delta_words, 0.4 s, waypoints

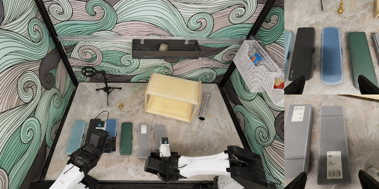R 117 836 291, -1 73 68, 100 0 1, 85. L -185 772 346, 1 71 70, 100 0 -2, 91. Camera 899, 1 76 64, 100 -1 0

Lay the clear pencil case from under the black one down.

R right 3 up 58 away 4 tipaway 2 cw 1 L right 0 tipaway 0 open 1
